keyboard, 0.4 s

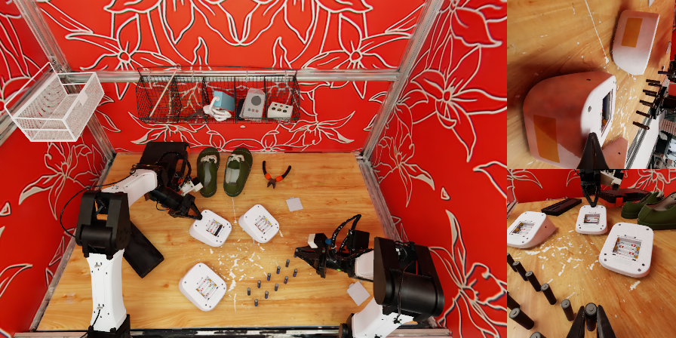R 148 809 365, -91 26 34, 35 1 94, 9. L -190 807 496, 70 70 -14, 64 -71 -30, 0. Camera 873, 0 75 67, 100 0 0

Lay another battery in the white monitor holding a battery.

R> a37 r17 w14 k13 e9 l3 x9
